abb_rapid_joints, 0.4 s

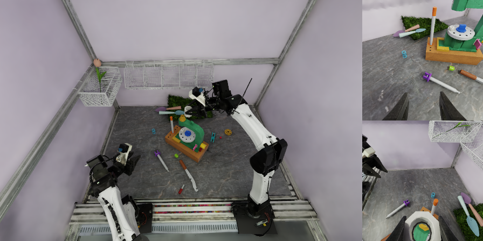R joints 25 111 119 -46 -54 -35, 397 15 345, 9 93 -37, 100 -9 2, 38. L joints 31 36 33 -44 56 41, 222 287 200, 78 -46 -42, -50 -87 1, 38. Camera -113 59 888, 63 -1 -78, -2 -100 0
T_ROB_R: MoveAbsJ [25.4,111.4,118.9,-45.8,-54.2,-34.6], vmax, fine, tool0;
T_ROB_R: g_MoveTo 37.9;
T_ROB_L: MoveAbsJ [31.2,35.8,32.9,-43.7,56.1,41.0], vmax, fine, tool0;
T_ROB_L: g_MoveTo 38.4;

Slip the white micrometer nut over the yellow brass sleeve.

T_ROB_R: MoveAbsJ [27.5,114.7,119.4,-41.0,-51.5,-31.3], vmax, fine, tool0;
T_ROB_R: g_MoveTo 31.1;
T_ROB_L: g_MoveTo 39.3;
